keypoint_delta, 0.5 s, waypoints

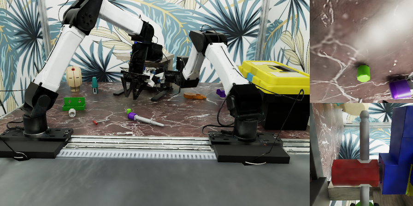R -31 260 1189, -93 -1 37, 1 -100 0, 17. L -90 283 918, -19 97 -17, 74 3 -67, 40. Camera 354, 0 32 95, 100 0 0

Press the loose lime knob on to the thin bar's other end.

R500499502501486501501521502 L497520498504500505510502498
